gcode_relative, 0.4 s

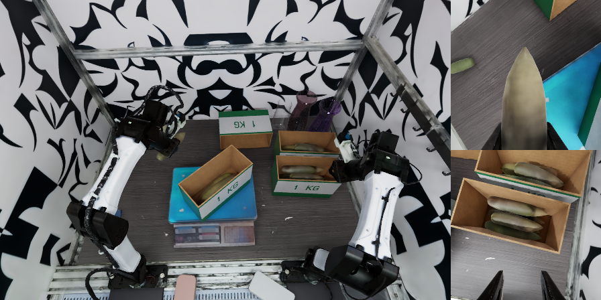R 267 -385 271, 48 8 -87, 17 -99 0, 36. L 384 181 271, 42 -13 -90, -56 -81 -15, 37. Camera -117 -9 959, 57 -1 -82, -3 -100 -1

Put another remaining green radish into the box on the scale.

T1 G91 G1 X0.0 Y0.0 Z0.0 A0.0 B0.0 C0.0 S36.1
T2 G91 G1 X-44.2 Y-89.6 Z16.6 A-0.6 B-3.3 C-4.5 S0.0
